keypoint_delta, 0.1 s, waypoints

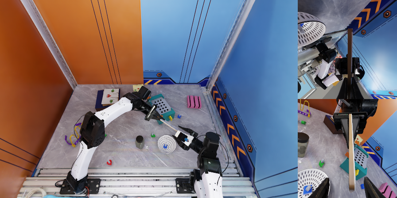R 155 687 356, -65 23 72, 53 -54 65, 55. L 76 684 433, 83 35 -43, 55 -56 62, 5. Camera 879, 0 76 65, 100 0 0

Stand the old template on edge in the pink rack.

R501498503503503506511496508 L500498499497505499502500505
